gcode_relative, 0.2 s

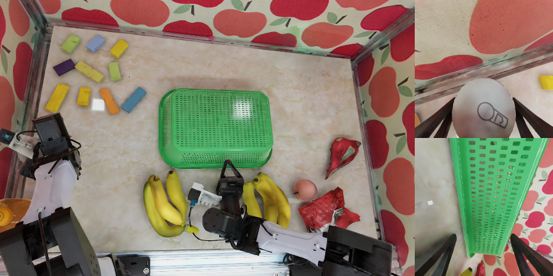R 260 -16 53, 94 -3 -34, 35 5 94, 88. L 324 508 42, 22 62 -75, 94 -35 -2, 89. Camera 149 194 849, 26 -19 -95, -5 -98 19

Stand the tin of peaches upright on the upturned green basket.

T1 G91 G1 X0.1 Y0.4 Z-0.2 A-0.1 B-0.1 C-0.1 S89.2
T2 G91 G1 X0.0 Y0.0 Z0.0 A0.0 B0.0 C0.0 S89.2
